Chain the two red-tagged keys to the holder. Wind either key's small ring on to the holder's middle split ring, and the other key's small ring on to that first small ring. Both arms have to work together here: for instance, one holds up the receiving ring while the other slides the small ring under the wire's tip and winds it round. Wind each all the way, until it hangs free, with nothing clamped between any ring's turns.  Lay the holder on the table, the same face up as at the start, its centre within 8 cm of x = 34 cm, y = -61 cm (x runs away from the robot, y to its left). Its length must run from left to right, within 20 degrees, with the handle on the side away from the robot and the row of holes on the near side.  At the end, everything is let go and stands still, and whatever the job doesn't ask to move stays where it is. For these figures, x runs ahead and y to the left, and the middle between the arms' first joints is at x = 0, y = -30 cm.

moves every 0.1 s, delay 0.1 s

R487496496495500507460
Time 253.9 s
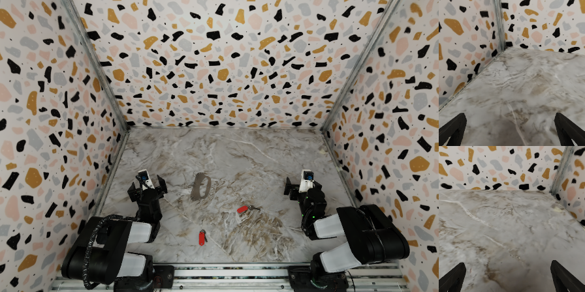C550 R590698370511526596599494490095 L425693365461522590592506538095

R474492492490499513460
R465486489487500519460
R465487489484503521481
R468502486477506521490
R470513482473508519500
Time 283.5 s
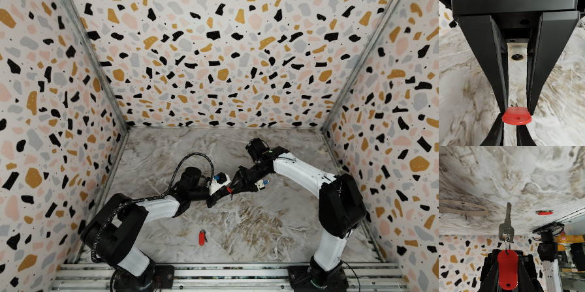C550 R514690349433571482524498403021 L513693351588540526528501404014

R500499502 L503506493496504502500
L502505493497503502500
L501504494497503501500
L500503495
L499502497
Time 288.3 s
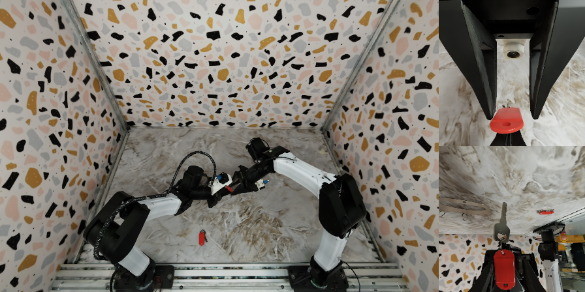C550 R514689350432571482524498403034 L514694351588542523525499403002

R516485504 L495498496
R522480505 L490496495
R523480503506495499494 L481492493496495505499
R520481498512489498494 L472489491492490510499
R514486488518484497488 L466488490489485515499
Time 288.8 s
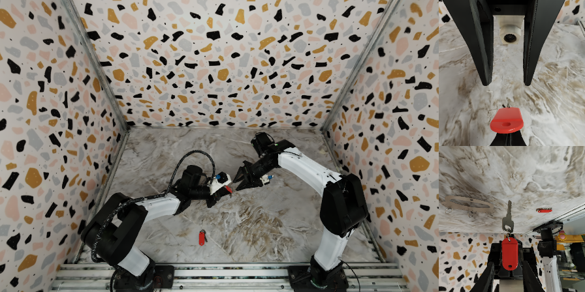C550 R519684352434573482527501404029 L511691349587544523527498404002

R511487484521482497488 L461494492486482518499
R506489478523481497488 L457501494484480521499
R502496473523480497494 L453506492482479522499
R497504468522480497500 L449507491481479523499
R494508470523481498500 L447505490481479524499
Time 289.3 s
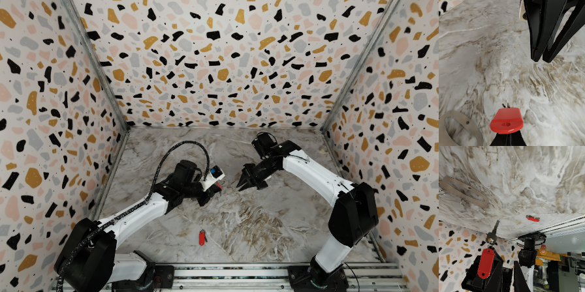C550 R520681345440578486546520414013 L501685349573560532544494410002

R488510470525482499500 L444504490480480524499
R483511471527483501500 L442505487480481524499
R478512475527484502500 L439505485480482524499
R475513480526486503500 L438506483479483525499
R481507494520491504500 L452507483483487519499
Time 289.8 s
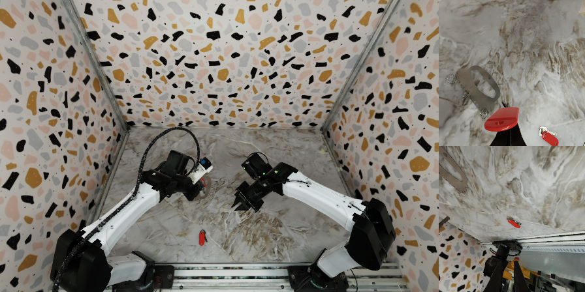C550 R514686329445583491567537435013 L484681350550580534564493423002

R480508496519493504500 L452509483483489519499
R477508495519492505500 L449510482481489520499
R480507496517494505500 L455508485484491518499
R477508494517492505500 L454505485484492518499
R474508497518493506500 L451505482482493519499
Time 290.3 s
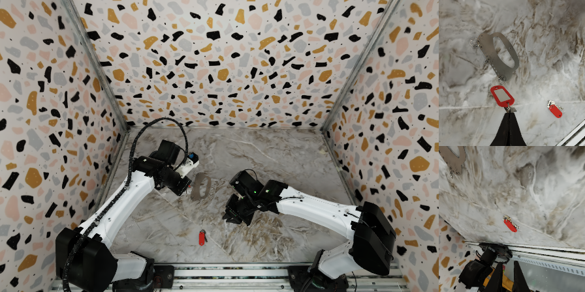C550 R507692322446584497575546452013 L470679350530591527576494435002

R476508499516494506500 L453504483483493518499
R473513498516493505500 L458504483484495516499
R473515501515494505500 L464505480485497514499
R474518502515494504500 L468504481487498513499
R476515503513495504500 L476505482489499510499
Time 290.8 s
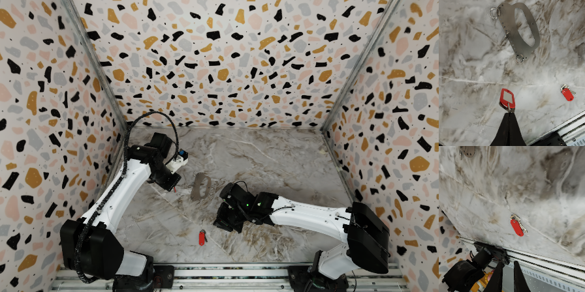C550 R498696318443582504577555468013 L457679350515597518582498442002

R479511506512496505500 L483504482491500508499
R482508507511497505500 L488504483492500506499
R485506506509497504500 L490504485493500505499
R487506505508498504500 L490504486493500505499
R488506505507498503500 L490504487494500505499
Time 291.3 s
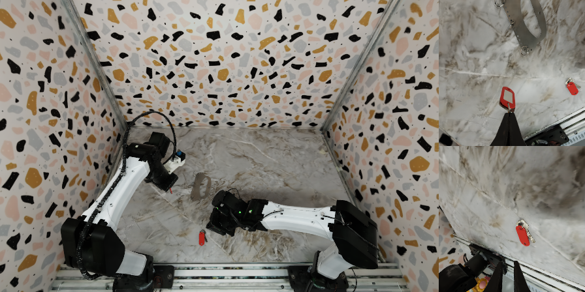C550 R492701318442581508578558477013 L454679349511598515582499443002

R488505505507498504500 L492503488494500504499
R490505505507498503500 L494502492496500503499
R491503505506498503500 L497502495
R492502504506499503500 L499501498
R493501504505499503500
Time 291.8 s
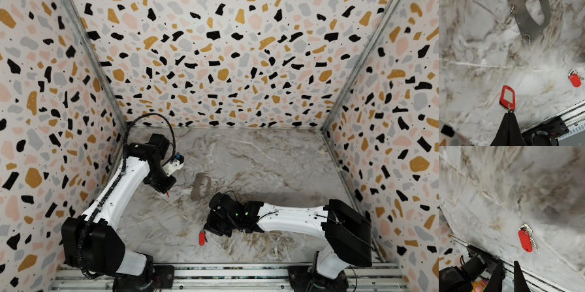C550 R489703318441580509578559481013 L452679346507599510582500443002

R494500504505499503500
R495500505504500503500
R495500505504500503500
R496500505504500503500
R497501503503500502500
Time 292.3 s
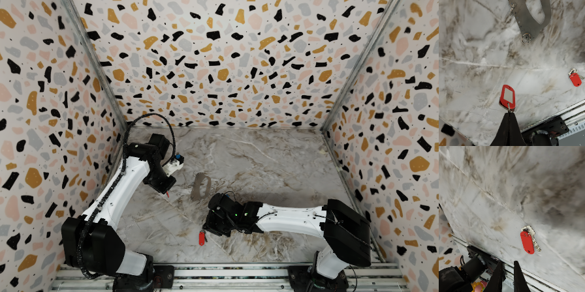C550 R488703319440579510577561483013 L452680346507599509582500443002

R499502502
hold
hold
hold
hold
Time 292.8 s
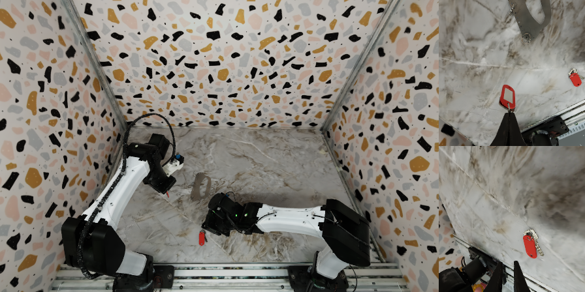C550 R488703320439578512576562484013 L452680346507599509582500443002

hold
R500509500
R500516500
R500521501
R499514501
R497508502
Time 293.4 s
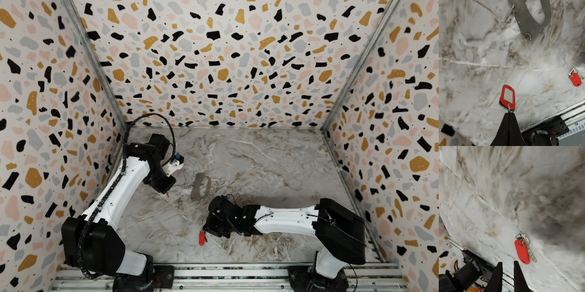C550 R489710319441580511578560484013 L452680346507599510582500443002

R495504503501500503500
R496506503
R498508502
R498508502
R498507502
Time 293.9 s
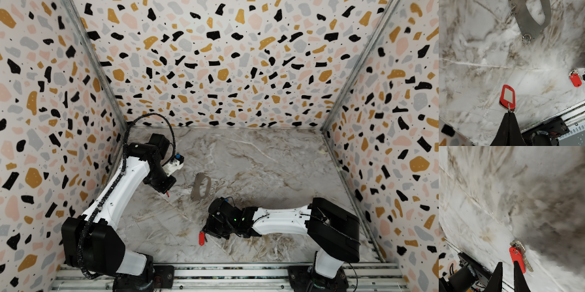C550 R488713320440579512577562484013 L452679346507599510582500443002

R498506503
R498503502
R498501502
R498499502
R499499502
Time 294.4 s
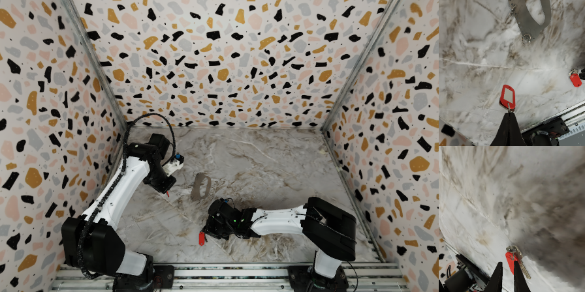C550 R487714320439578512577562484013 L452679346507599510582500443002

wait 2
R499502501499501500500
R499504501499502500500
R498505500
R498505501500504501500
R498504502500504501500
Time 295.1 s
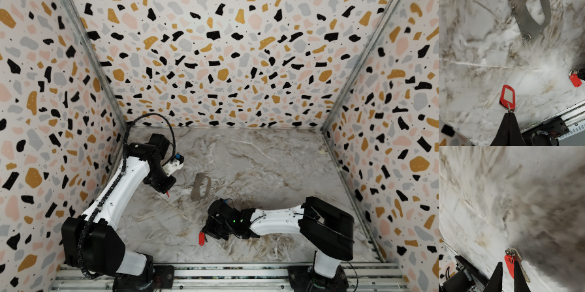C550 R487716320439578512577562484013 L452679346507599510582500443002

R499504501500503501500
R497502501
R496501501
R497500500
R497499500
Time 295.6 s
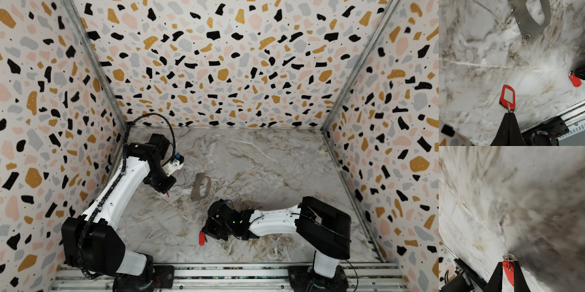C550 R487717320439578514576562483013 L452679346507599510582500443002

R496497500
R497497500
R497497500
R497497501
R498497501
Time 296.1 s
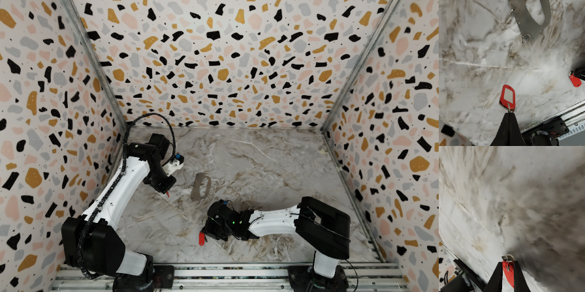C550 R487718320439578514576562482013 L452679346507599510582500443002

R498497501
R498497501
R498497501
R498497501
R498498501
R498498501
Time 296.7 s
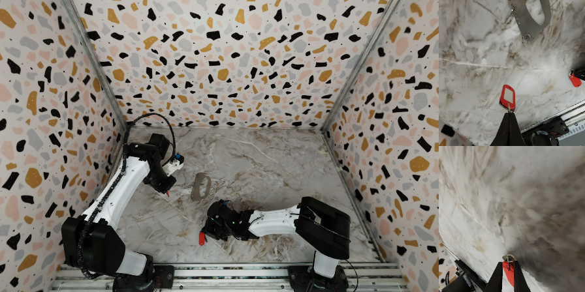C550 R486717320439578514576562482013 L452679346507599510582500443002

hold
hold
hold
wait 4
R500500500500500499495
R500500500500500499495
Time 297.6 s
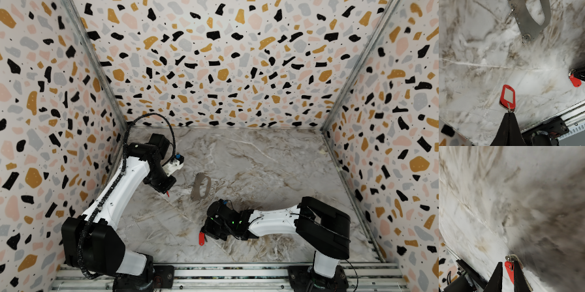C550 R486717321439578514576563482010 L452679346507599510582500443002

R500500500499500499495
R502502499499500499495
R503503499
R503503499
R503503499
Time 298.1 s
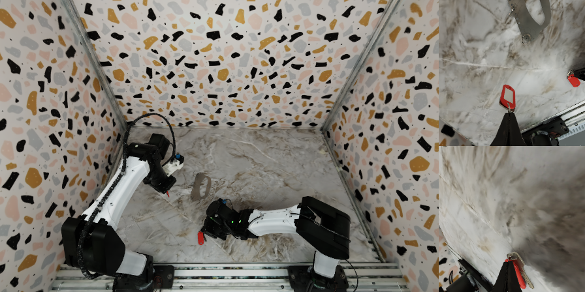C550 R485716321438577515575563482002 L452679346507599510582500443002

R503503499
R503503499499500499504
R502503499
R502503498
R502503498
R502501498
R502499499
R502497499
R502495499
R502483498
R502471498
R501460498
R498449500
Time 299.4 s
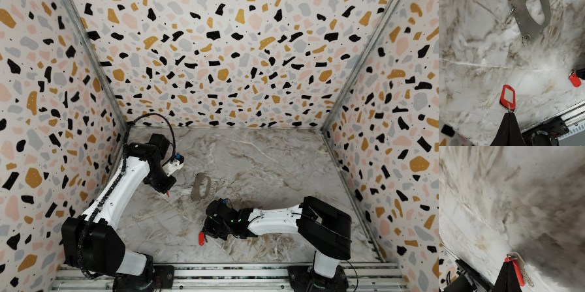C550 R487715320442580513578560481002 L452679346507599510582500443002

R495443501502500504500
R496444501502500504500
R498459501501500503500
R500472501501500503500
R500482500
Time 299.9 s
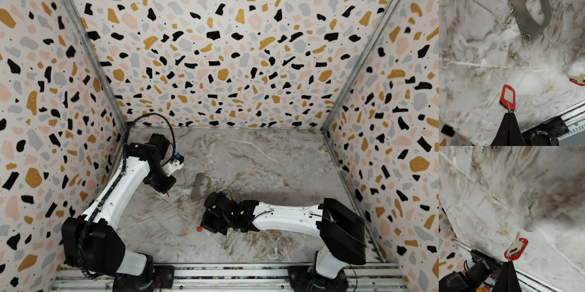C550 R486701320442580513578560481002 L452679346507599510582500443002

R498483500502500503500
R496481501502500505500
R495480502502500506500
R494481503502500506500
R494485502502500505500
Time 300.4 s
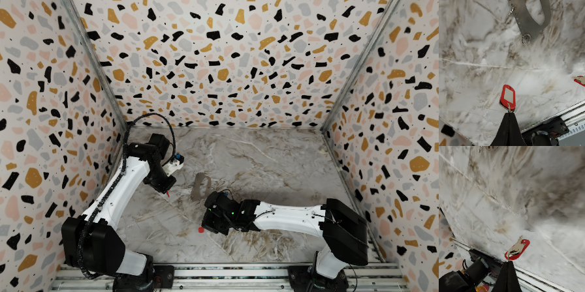C550 R487700320442581513578559481002 L452679346507599510582500443002

R495491501501500503500
R496496501
R497498501
R498498501
hold
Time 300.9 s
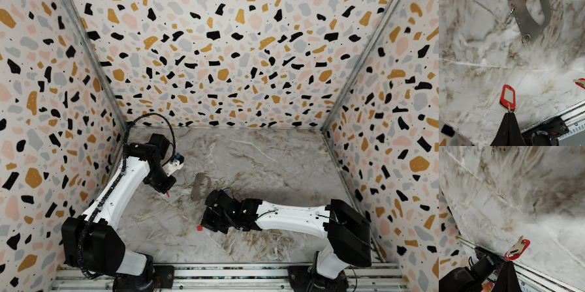C550 R486697320440579514577562482002 L452679346507599510582500443002

hold
hold
R510496499505495497500
R521492499510489493500
R530490498514484489500
R536492496516481486500
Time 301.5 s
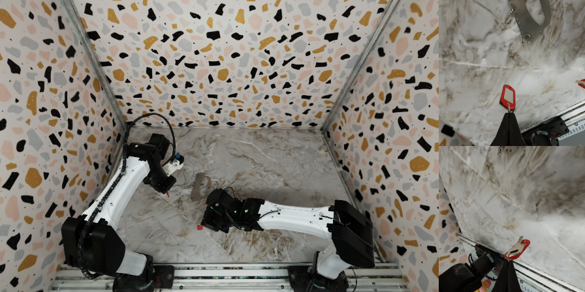C550 R487694320439578514577562488002 L452679346507599510582500443002

R540499498517480482500 L508500502506501494499
R541504499517480480500 L517500504511501488499
R541505499517480479500 L525498505516502482499
R540503499517479480500 L530492509521502479499
R537501499516479481500 L533489512523503477499
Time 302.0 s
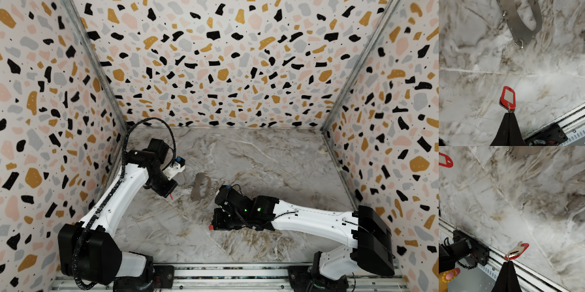C550 R498689318447584516584549522002 L456682344519597517581495441002

R535501499516479481500 L534490514523504477499
R533501499515479481500 L535489514522506476499
R533503499515478480500 L536488514523506476499
R532503498514478480500 L536486513523508475499
R531503497514478480500 L537484512524509475499
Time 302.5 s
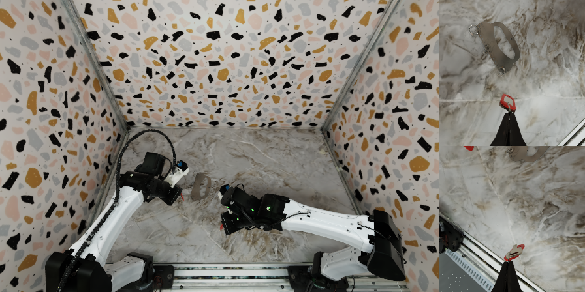C550 R506686317455587519582531548002 L465685344541586532576488437002

R530503496514477480500 L537481512524510475499
R529503496513477480500 L538480510525511475499
R527503495513477480500 L538478508525513475499
R526503495512476479500 L537476507525514475499
R525504495512476479500 L537474506526515475499
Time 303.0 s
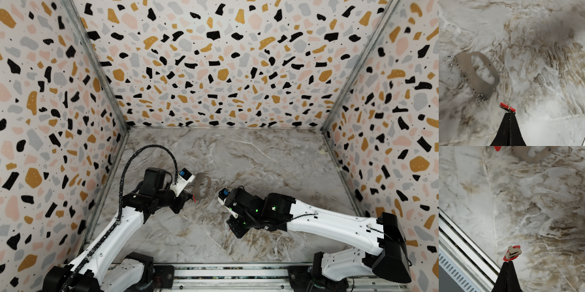C550 R513684317465591523570509571002 L476688343564565540565481426002

R525504495512476479500 L537473503527516475499
R525504494512476479500 L537472500527517476499
R524504495511476478500 L536470499528518476499
R523503496511476478500 L535471497528518477499
R522504496511476478500 L534471494528519477499
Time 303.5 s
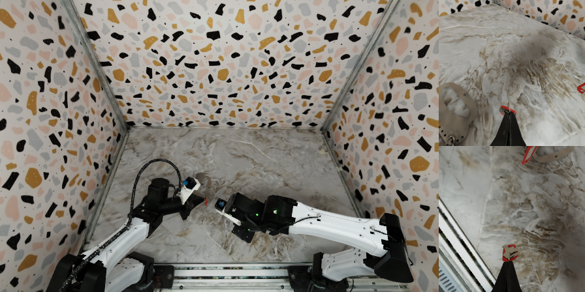C550 R517683314474593527544486589002 L489690340586538535544482412002

R522507496510476477500 L529469494527517480499
R521508496509477477500 L524465496526514482499
R520507497509477477500 L519464490516513484499
R519508497509477476500 L516469482504514487499
R518511497508477475500 L514475476493515490499
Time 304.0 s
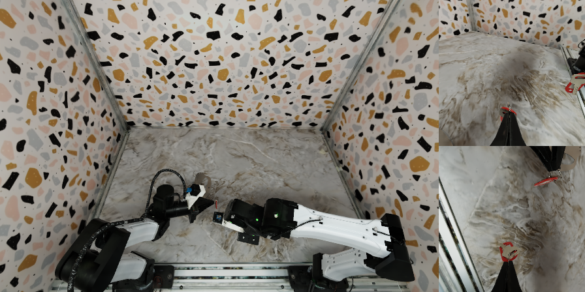C550 R520681313481593532515470594002 L498688336595519523526487404002

R518512498508477474500 L513483474486515492499
R517512498508477474500 L514486474483515494499
R517512498508477474500 L514487475480515495499
R516511498507477474500 L514488478479515496499
R516511498507477474500 L514488480479515497499
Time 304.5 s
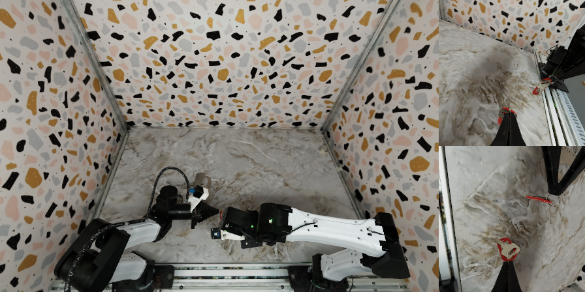C550 R521682311488592536486462592002 L502687327598517505510465407002

R515511499507477473500 L514490481478515498499
R515511499507477473500 L514492481478515499499
R514511499507477473500 L514492482478515500499
R515511499507477472500 L514492483477515500499
R514510499507476472500 L515492484477515501499
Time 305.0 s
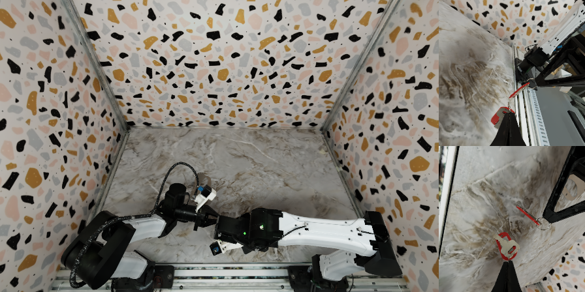C550 R520683310495591540455462581002 L507688319597516483497438421002

R514510500507477472500 L514493485478514502499
R515510501506483476500 L510491490485511501499
R515509502506484476500 L509491491486510500499
R515509502505485477500 L509492492487510500499
R514509502505485477500 L510493492487510501499
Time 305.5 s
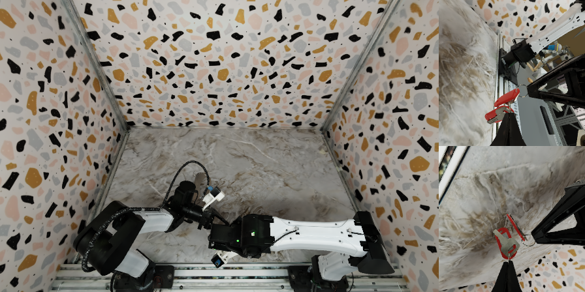C550 R518684309500589545431467564002 L511689314593514466491418443002

R515509502504489480500 L508490495492508499499
R515508502504490480500 L507488496493508499499
R513509502504490481500 L508489494492509499499
R511509501504489480500 L509489494490510499499
R510510501504489481500 L509490493490510499499
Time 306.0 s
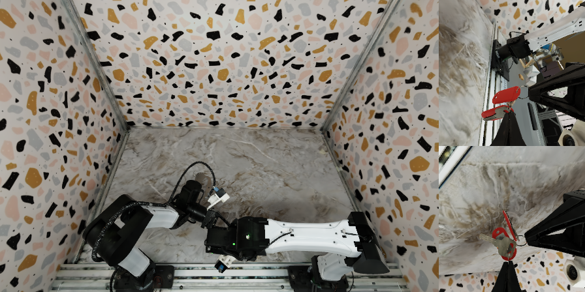C550 R519684308504588548422473556002 L513690312590513459492411454001

R509509501503491484500 L507488495494508498499
R511509502503494486500 L505486498499506496499
R511508502502496488500 L503485499502505495499
R511509501502497488500 L503485499503505494499
R511509501502498489500 L503485499503505494499
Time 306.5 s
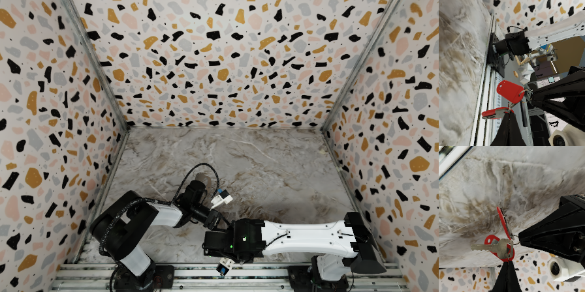C550 R519684308505587549417477550002 L515691311588512455494407463001

R511509501502498489500 L503485500503505494499
R510509500501498490500 L503486500504504494499
R507509498499499493500 L503489502504502495499
R504507496498499496500 L502494504504500497499
R503506495497500498500 L502496504504499498499
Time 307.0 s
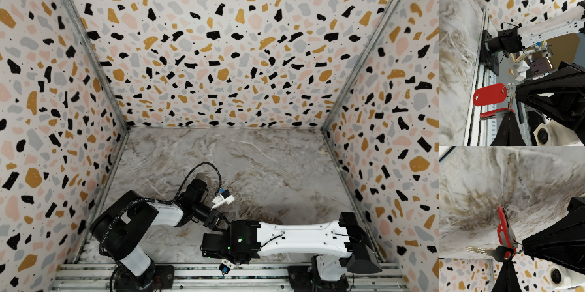C550 R521685310511584554414481548002 L515688310586509450489407464001

R503505495497500498500 L501497504503499498499
R503504497 L501500503
R503502501 L499502500
R503500504 L498503499
R503498504 L498505498497500503499
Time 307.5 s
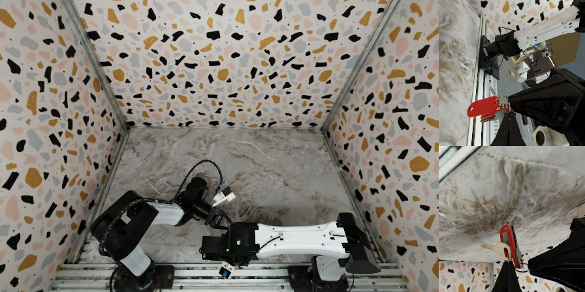C550 R521687308512586550414484548002 L516686311587508451484410459001

R502497504 L498506498497499503499
R502497503 L498505498497499503499
R502497503 L498504498498499502499
R502497503 L498504498498499502499
R502497503 L498504498
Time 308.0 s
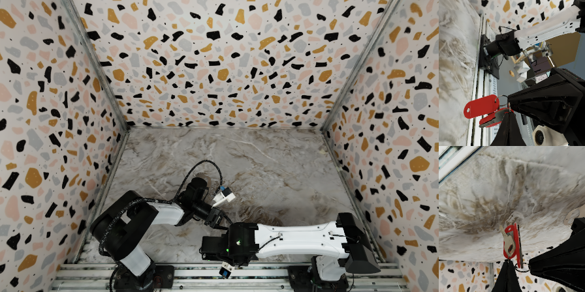C550 R521687308512586550414485548002 L516686311587508451485410460001

R501497502 L499503499
R501497502 L499502500
R501498501
R501498501
R501498501
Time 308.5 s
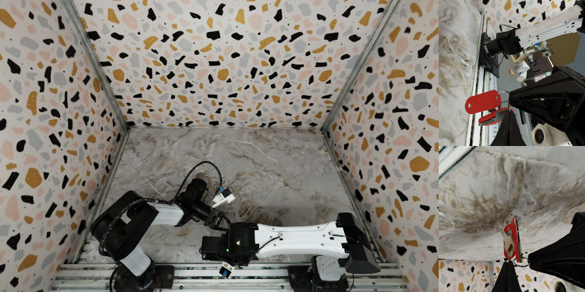C550 R521687308512585551413484547002 L516687310587508451487409461001

hold
hold
hold
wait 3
L495499503
L490498505
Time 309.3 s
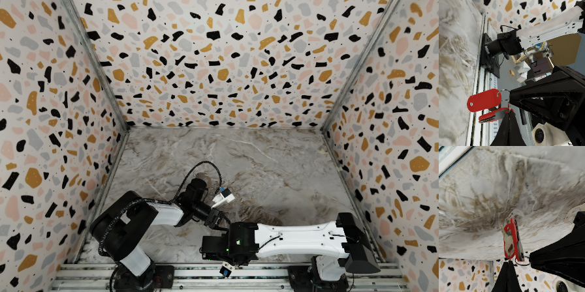C550 R521687308513585551413485548002 L515687311587509451487409461001

L480496511505497504499
L474493514510494508499
L469494513514493512499
L465503508514492518499
L465512504513494522499
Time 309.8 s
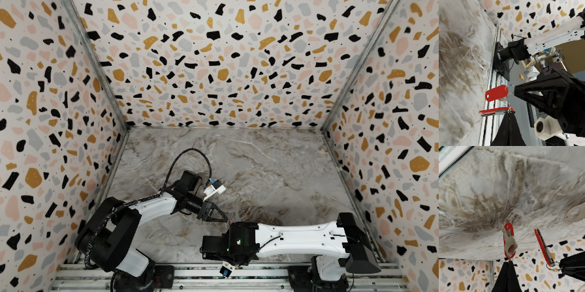C550 R521687308513585551414484548002 L508684319591519463498413451001

L468514503514496523499
L471514504515499524499
L473512506516501524499
L476512507516503524499
L477513508516504525499
